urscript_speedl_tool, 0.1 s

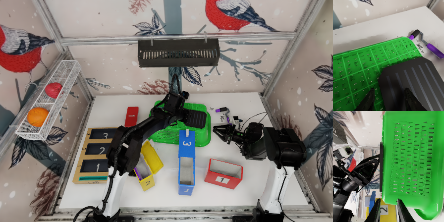R 234 804 527, -87 9 48, 10 99 1, 22. L 91 779 614, 52 65 56, 82 -20 -54, 41. Camera 894, -2 78 63, 100 3 0

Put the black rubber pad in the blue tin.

speedl(in_tool([0.013, 0.009, 0.062, 0.06, 0.09, 0.17]), a=5) # right
rq_move(194) # right
speedl(in_tool([0.000, 0.000, 0.000, 0.00, 0.00, 0.00]), a=5) # left
rq_move(138) # left
